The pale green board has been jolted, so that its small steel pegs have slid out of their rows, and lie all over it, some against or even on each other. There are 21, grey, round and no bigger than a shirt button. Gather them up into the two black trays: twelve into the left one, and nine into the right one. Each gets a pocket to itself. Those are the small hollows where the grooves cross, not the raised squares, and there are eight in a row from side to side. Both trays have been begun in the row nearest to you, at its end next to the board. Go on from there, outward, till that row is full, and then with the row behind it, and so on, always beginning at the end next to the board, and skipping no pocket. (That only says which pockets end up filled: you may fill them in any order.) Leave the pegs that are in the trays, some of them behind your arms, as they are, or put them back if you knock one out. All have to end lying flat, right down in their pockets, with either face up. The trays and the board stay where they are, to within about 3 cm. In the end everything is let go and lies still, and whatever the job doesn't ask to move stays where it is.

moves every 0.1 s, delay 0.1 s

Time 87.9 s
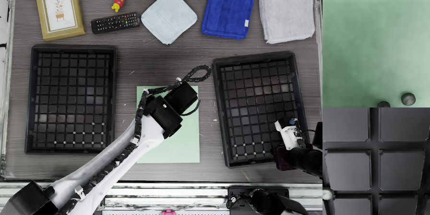C586 R596646225500600501599500510007 L501650252499600500587501452019

hold
R500500500499500499514 L499500499500500501480
R500500500499500499514 L499500499500500501480
R500500500499501500511 L499500499500500501493
L499500500500500500494
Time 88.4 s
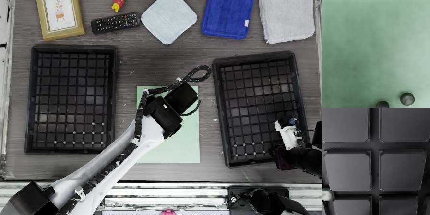C586 R596646225500600500599500510019 L501650251499600499588500452007

L499500500500500500494
hold
R501494500 L499494499
R501489500 L499489500
R500480501 L498477499
R499472503 L497464499
R489471507502500499500 L489454500501497499494
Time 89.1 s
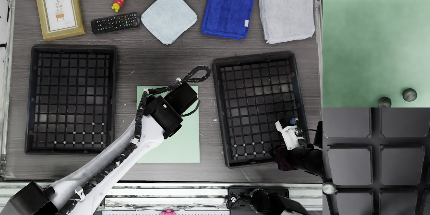C586 R596644225499600499600501510019 L500650250497600498588501452007

R478474508501499499500 L481447501502494498494
R457483514499499500500 L458451497503490497494
R444490521499501500500 L439460495503487498494
R431495529499503500500 L419474490502485499494
R426497535500506500500 L414483490502486499494
